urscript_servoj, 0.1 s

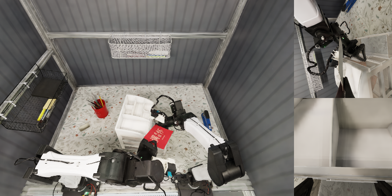R joints 16 80 52 -30 -50 -48, 265 -91 162, 10 83 -54, 99 -15 -4, 96. L joints -96 92 97 -56 -52 46, 98 -87 324, 75 -45 -48, -40 26 -88, 2. Camera -118 -56 886, 63 -1 -77, -2 -100 -1
servoj([0.2751, 1.3963, 0.9055, -0.5167, -0.8655, -0.8449]) # right
rq_move(2) # right
servoj([-1.6701, 1.6108, 1.6906, -0.9720, -0.9149, 0.8091]) # left
rq_move(251) # left

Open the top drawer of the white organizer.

servoj([0.2898, 1.4083, 0.9302, -0.4848, -0.8293, -0.8124]) # right
rq_move(1) # right
rq_move(255) # left
